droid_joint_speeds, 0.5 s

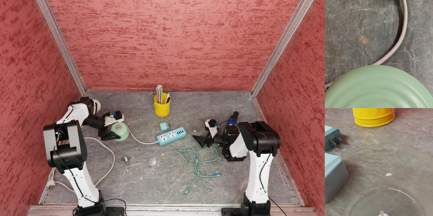R joints 3 127 38 68 -46 -10, 414 -162 26, 61 75 -26, 76 -65 -8, 95. L joints 13 110 81 -62 43 95, 363 273 115, 13 -66 -74, -99 -17 -2, 85. Camera -127 56 885, 64 -1 -77, 0 -100 1

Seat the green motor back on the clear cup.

[-0.29, -0.60, -0.32, -0.47, -0.23, -0.19, 0.00, -0.81, -0.29, -0.31, 0.96, -0.32, -1.52, 0.17]
